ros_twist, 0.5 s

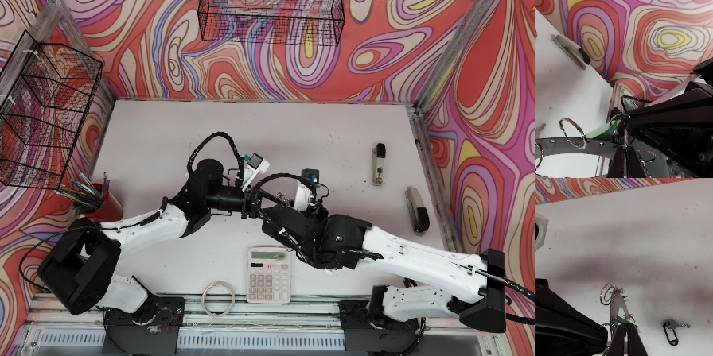R 209 -72 238, 78 13 -61, 2 -98 -19, 2. L 211 -39 223, -7 -99 -11, -61 -5 79, 2. Camera -123 -5 932, 50 0 -87, 1 -100 1

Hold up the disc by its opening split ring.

right_twist: {linear: {x: -0.004, y: 0.001, z: 0.005}, angular: {x: 0.00, y: 0.00, z: 0.00}}
right_gripper: {position: 0.000}
left_twist: {linear: {x: 0.002, y: 0.001, z: -0.003}, angular: {x: 0.00, y: 0.00, z: 0.00}}
left_gripper: {position: 0.000}
